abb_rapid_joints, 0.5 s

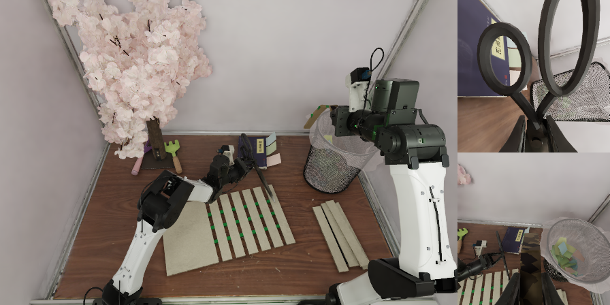R joints 5 86 124 -67 0 -1, 366 -266 461, 86 10 -49, 12 -99 0, 21. L joints -34 136 82 45 18 -69, 502 -87 92, 61 -78 -16, -14 -31 94, 22. Camera -148 24 888, 66 -1 -75, 0 -100 2
T_ROB_R: MoveAbsJ [5.1,85.9,123.8,-67.3,-0.3,-0.6], vmax, fine, tool0;
T_ROB_R: g_MoveTo 21.3;
T_ROB_L: MoveAbsJ [-33.9,136.4,82.1,44.9,18.4,-69.2], vmax, fine, tool0;
T_ROB_L: g_MoveTo 22.4;

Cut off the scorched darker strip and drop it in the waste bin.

T_ROB_R: MoveAbsJ [-4.7,88.0,122.9,-59.4,0.0,-0.5], vmax, fine, tool0;
T_ROB_R: g_MoveTo 0.0;
T_ROB_L: MoveAbsJ [-33.7,135.7,80.5,47.9,16.8,-66.0], vmax, fine, tool0;
T_ROB_L: g_MoveTo 0.0;
